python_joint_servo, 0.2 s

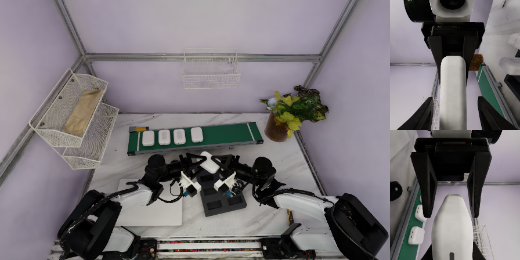R joints 33 75 26 49 -31 -90, 268 -20 228, 44 90 -2, 2 1 100, 27. L joints -29 80 27 52 45 90, 260 24 225, 27 -96 -1, -2 1 -100, 52. Camera -119 70 887, 64 -2 -77, -2 -100 1
right.servo_j([0.577, 1.315, 0.456, 0.853, -0.534, -1.563])
right.gripper.move(0.027)
left.servo_j([-0.503, 1.394, 0.470, 0.908, 0.787, 1.566])
left.gripper.move(0.052)

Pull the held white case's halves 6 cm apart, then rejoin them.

right.gripper.move(0.012)
left.servo_j([-0.503, 1.394, 0.470, 0.909, 0.787, 1.565])
left.gripper.move(0.013)
